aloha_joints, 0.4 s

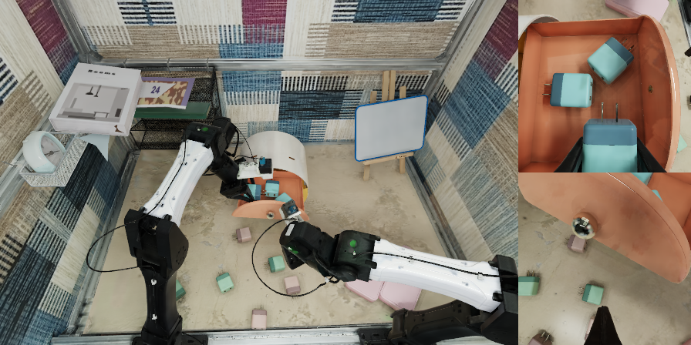R joints 66 78 66 -42 28 32, 216 -21 196, 63 28 -73, 42 -91 1, 0. L joints -20 114 122 -88 33 74, 347 80 229, -8 -56 -82, -99 12 1, 41. Camera -117 74 885, 63 -2 -77, -3 -100 0
[-0.351, 1.992, 2.132, -1.540, 0.578, 1.293, 0.46, 1.148, 1.357, 1.145, -0.735, 0.493, 0.552, 0.00]

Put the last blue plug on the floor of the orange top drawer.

[-0.349, 1.973, 2.023, -1.424, 0.578, 1.295, 0.34, 1.148, 1.357, 1.145, -0.735, 0.493, 0.552, 0.00]
